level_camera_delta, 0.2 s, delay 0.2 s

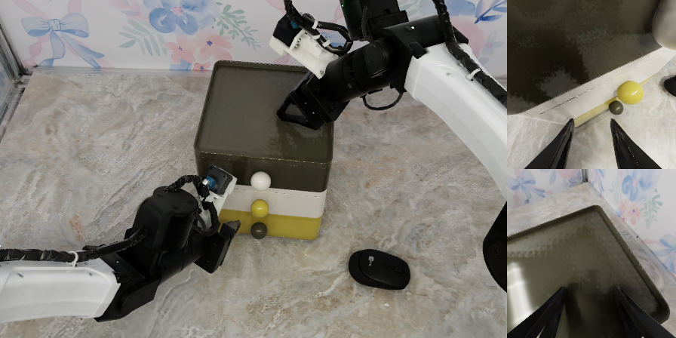R 63 556 564, -58 73 36, 54 0 84, 68. L -55 691 436, 45 53 72, 82 7 -56, 48. Camera 778, -1 79 61, 100 1 0

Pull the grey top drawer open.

R501505498498499499499 L502485472507498496501
